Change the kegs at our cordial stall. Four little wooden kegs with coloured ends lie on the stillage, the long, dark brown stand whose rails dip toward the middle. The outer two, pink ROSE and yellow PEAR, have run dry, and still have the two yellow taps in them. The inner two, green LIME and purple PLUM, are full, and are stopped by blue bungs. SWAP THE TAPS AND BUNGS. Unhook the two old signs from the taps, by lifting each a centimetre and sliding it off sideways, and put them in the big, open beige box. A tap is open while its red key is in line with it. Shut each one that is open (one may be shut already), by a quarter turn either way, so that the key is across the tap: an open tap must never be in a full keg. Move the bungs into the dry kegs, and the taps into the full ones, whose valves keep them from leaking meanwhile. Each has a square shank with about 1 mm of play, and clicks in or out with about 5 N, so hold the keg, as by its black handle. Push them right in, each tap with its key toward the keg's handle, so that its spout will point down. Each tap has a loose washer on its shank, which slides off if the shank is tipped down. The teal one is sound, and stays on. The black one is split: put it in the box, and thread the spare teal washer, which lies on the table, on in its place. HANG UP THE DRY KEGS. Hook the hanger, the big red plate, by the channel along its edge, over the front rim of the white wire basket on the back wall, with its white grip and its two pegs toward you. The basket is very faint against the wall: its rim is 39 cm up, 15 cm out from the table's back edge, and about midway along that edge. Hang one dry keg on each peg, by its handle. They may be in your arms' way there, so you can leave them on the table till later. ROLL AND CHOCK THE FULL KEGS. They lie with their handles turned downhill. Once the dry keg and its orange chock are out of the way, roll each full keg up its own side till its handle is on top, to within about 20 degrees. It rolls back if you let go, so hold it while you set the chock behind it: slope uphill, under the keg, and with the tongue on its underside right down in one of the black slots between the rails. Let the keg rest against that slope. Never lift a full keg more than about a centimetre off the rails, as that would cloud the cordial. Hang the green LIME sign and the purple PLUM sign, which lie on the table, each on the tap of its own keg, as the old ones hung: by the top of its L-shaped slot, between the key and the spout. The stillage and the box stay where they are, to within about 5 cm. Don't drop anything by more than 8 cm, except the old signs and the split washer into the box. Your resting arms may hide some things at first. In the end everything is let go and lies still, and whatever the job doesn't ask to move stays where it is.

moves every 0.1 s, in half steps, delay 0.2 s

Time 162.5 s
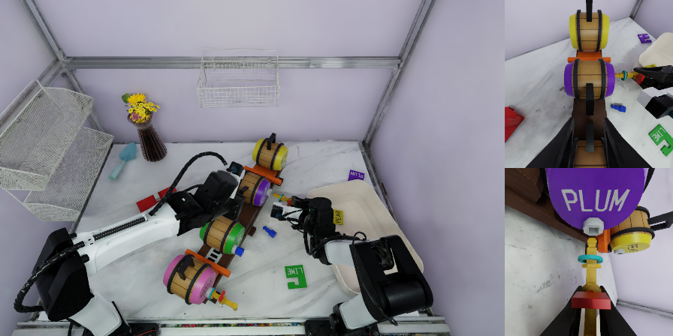C550 R538698377470541586524416549020 L492676366534569564589500454040

R487488511 L506508519
R488484508 L502506518
R488486508 L502510520
R490486508 L502512520
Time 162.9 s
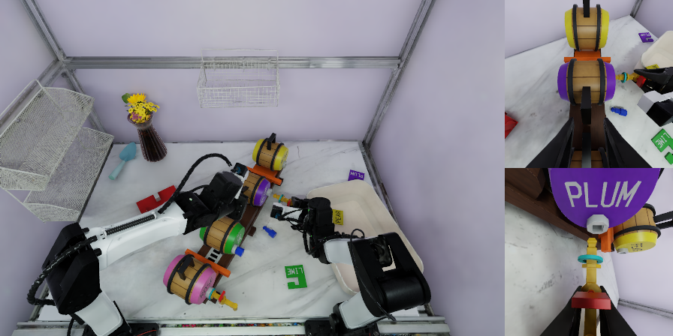C550 R538700377471543586524417550019 L494679368534569564588499453040

R490486508 L502510520504498499500
R492488507 L502508520
R495492504 L499504517
L494506515
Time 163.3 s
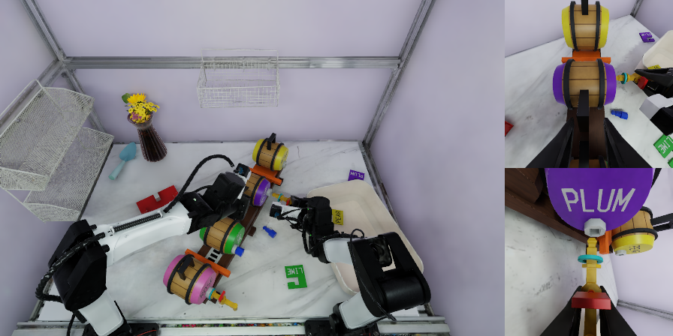C550 R537699378470542586524416549019 L496681369535568564588499453040

L491504511
L490504509
L490506508
L490506508
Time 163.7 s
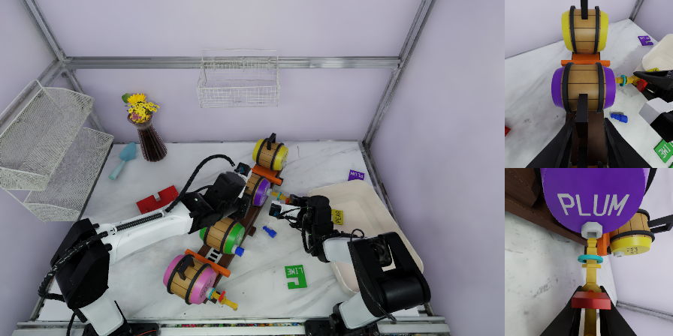C550 R536698378470541586524416549019 L497681371535567565589498454040

L492506507
L495506504
L497506499
hold
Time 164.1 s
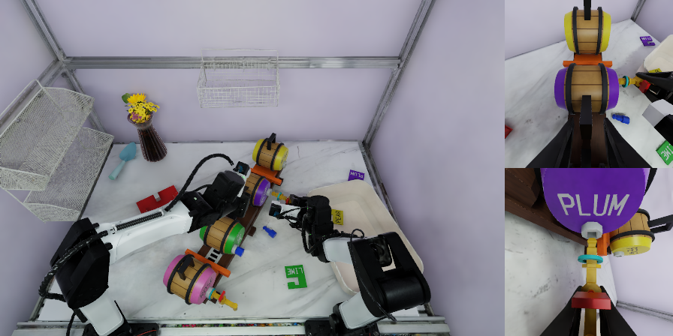C550 R536698378470541586524416549020 L496681372535567566589499454040

hold
L497502499500500500460
L497502499500500500460
L499502498500500500484
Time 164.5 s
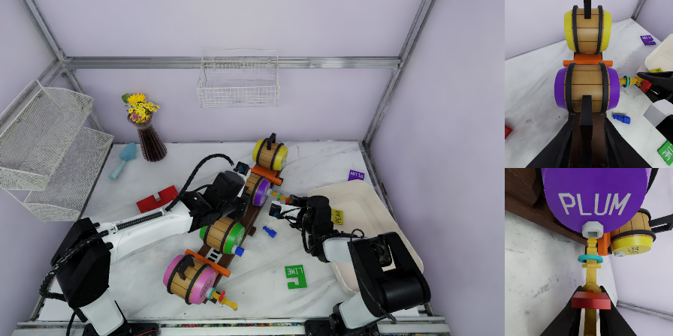C550 R536698378470542586524416549019 L496682372534567566589500454028

L503502495498500501487
L501502496498500501487
L499502498498500501487
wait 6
R497498503
R491498505501498502490
R489500506501496502490
R487504504
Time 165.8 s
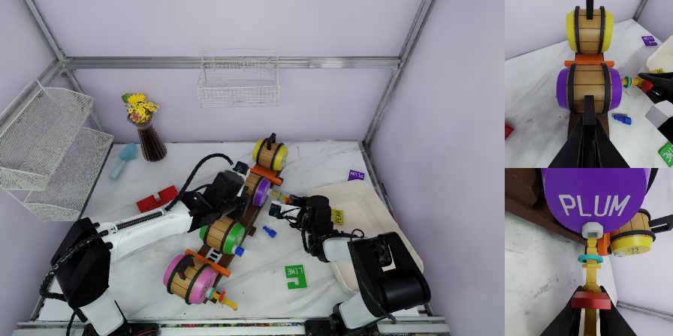C550 R536698379469541586524416549019 L495682372534567566589499455014

R490508503
R492510501
R492510502
R492510501
